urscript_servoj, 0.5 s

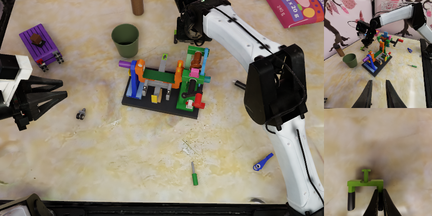R joints 26 147 132 -49 13 26, 550 -74 37, 48 -3 -88, -5 -100 1, 11. L joints 21 66 51 -56 72 69, 250 231 233, 45 -84 -29, -88 -47 0, 25. Camera -2 12 712, 41 1 -91, 1 -100 -1
servoj([0.4551, 2.5718, 2.2976, -0.8594, 0.2355, 0.4559]) # right
rq_move(225) # right
servoj([0.3652, 1.1476, 0.8940, -0.9715, 1.2589, 1.2021]) # left
rq_move(186) # left

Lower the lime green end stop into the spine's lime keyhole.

servoj([0.4550, 2.5605, 2.3526, -0.9003, 0.2354, 0.4562]) # right
rq_move(255) # right
